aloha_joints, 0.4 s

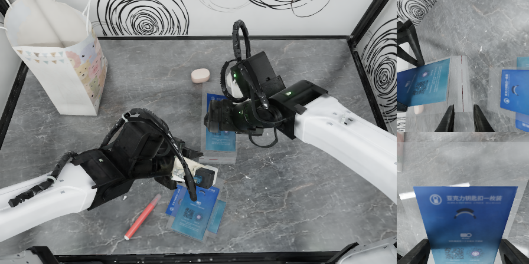R joints 32 94 72 -38 -9 31, 331 -67 151, 34 39 -86, 12 -92 -37, 79. L joints -46 82 43 -1 16 63, 244 -3 132, 32 -71 -63, -79 17 -60, 23. Camera 3 1 721, 47 -1 -88, 0 -100 1
[-0.803, 1.428, 0.744, -0.021, 0.271, 1.100, 0.25, 0.556, 1.636, 1.252, -0.668, -0.158, 0.541, 0.85]

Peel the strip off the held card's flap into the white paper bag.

[-0.813, 1.460, 0.728, 0.064, 0.255, 1.105, 0.26, 0.556, 1.636, 1.252, -0.668, -0.158, 0.541, 0.70]
